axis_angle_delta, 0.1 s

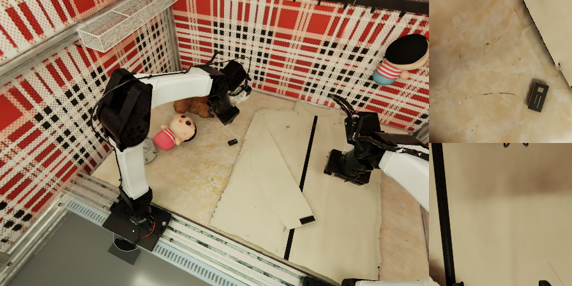R 321 -226 132, 33 -6 -94, -5 -100 4, 51. L 401 171 136, 39 -3 -92, -46 -87 -17, 43. Camera -116 -7 700, 55 24 -80, 40 -92 0

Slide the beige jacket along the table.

right position: -1.9 1.0 -0.1; rotation: 0.12 0.99 0.07 9.7; gripper: 5.0
left position: -1.1 -1.6 -1.5; rotation: 0.20 0.86 -0.46 13.0; gripper: 4.2
